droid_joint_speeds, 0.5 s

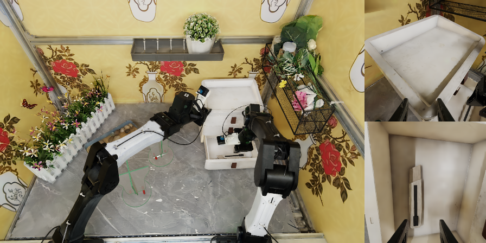R joints -9 108 81 -54 -14 -103, 385 -326 89, 17 20 -96, 98 8 19, 41. L joints -47 135 125 -12 0 0, 476 -188 249, 65 -66 -37, -72 -70 -1, 35. Camera -138 -71 894, 64 -2 -76, -2 -100 1

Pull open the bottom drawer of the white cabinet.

[0.00, 0.06, -0.17, 0.22, -0.01, 0.02, 0.56, 0.01, -0.10, -0.09, 0.15, 0.01, 0.00, 0.63]
